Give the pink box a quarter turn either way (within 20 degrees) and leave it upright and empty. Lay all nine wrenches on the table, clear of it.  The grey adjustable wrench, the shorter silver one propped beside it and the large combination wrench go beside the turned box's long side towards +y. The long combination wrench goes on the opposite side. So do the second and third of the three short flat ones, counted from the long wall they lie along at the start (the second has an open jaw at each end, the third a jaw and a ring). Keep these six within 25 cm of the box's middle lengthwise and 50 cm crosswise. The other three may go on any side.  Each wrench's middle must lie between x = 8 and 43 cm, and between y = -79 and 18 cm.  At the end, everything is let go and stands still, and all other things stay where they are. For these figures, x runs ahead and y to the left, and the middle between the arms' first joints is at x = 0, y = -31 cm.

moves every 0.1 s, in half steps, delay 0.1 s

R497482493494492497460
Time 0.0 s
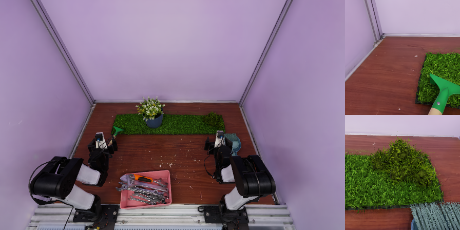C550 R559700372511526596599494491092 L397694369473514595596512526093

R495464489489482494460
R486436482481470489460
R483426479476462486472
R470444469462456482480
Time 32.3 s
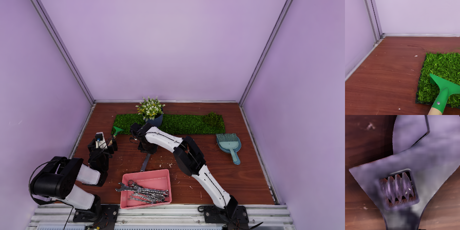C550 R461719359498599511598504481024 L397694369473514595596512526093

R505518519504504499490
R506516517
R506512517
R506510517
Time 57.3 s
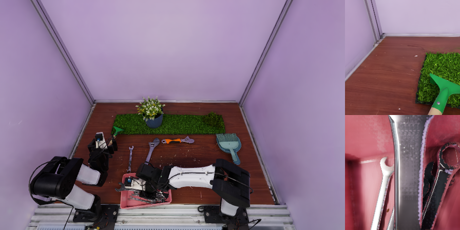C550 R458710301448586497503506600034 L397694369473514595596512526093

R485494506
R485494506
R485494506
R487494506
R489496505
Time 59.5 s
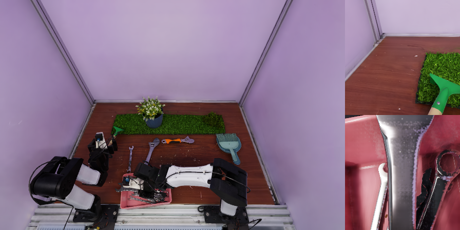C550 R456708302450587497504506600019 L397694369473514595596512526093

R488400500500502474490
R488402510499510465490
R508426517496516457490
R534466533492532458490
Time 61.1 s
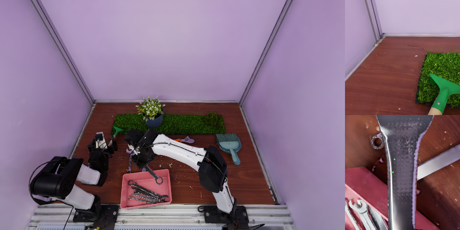C550 R457691331473596505574517565019 L397694369473514595596512526093

R467484592503562521490
R460482593503562521490
R458482595505562523490
R456482597505562523490
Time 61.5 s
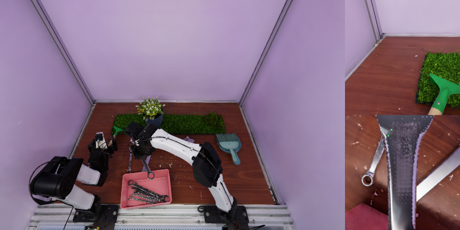C550 R453692343471595511588522542019 L397694369473514595596512526093

R458482597505562521490
R458498597503562519490
R462514596502562514490
R478514570503548510490
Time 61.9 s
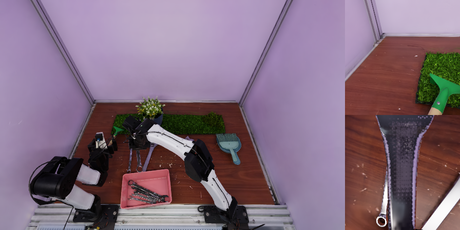C550 R446694355469593518594528516019 L397694369473514595596512526093

R489532547502534502490
R498546530499524496490
R494558525499518494490
R495546523501514496490
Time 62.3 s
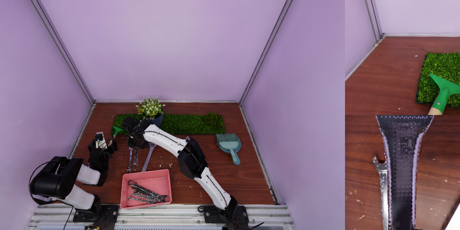C550 R445704359474595517597526504019 L397694369473514595596512526093

R499544520505510497490
R497532520506508501490
R497532522508506501490
R497532520508506501490
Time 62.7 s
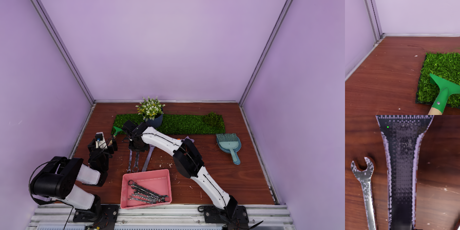C550 R445711358478596515597523501019 L397694369473514595596512526093

R497534520508506501490
R497530520508506501490
R497524520510506503490
R497520520510506503490
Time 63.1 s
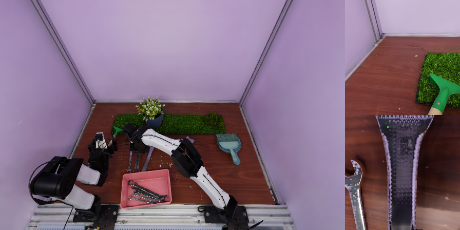C550 R445717358478596515598522501019 L397694369473514595596512526093

R497518520510506503490
R495510521510506503490
R495512521510506503490
R497512520510506503490
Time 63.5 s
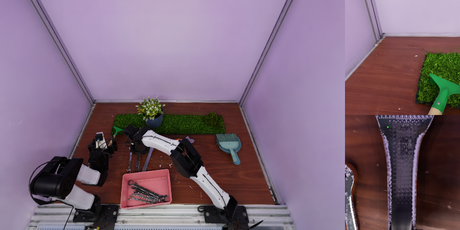C550 R445719359477596515597523501019 L397694369473514595596512526093

R499510518508506501490
R502506516508506501490
R499500518508506501490
R499498518508506501490
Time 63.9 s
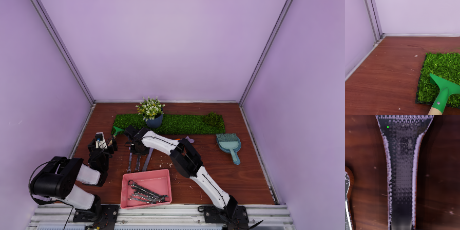C550 R445721359478596515597522501019 L397694369473514595596512526093

R499498518508506501490
R500498516508506501490
R500500512506504501490
R501500506
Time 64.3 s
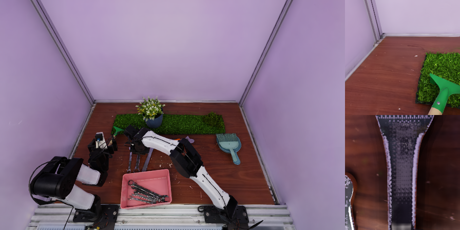C550 R445721360478596519597523500019 L397694369473514595596512526093

hold
hold
hold
hold
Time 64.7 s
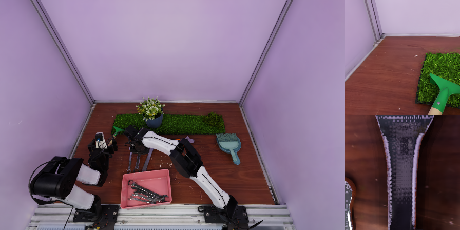C550 R445721361478596519597523499019 L397694369473514595596512526093

hold
R500498500500500500514
R500498500500500500506
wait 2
R504498499
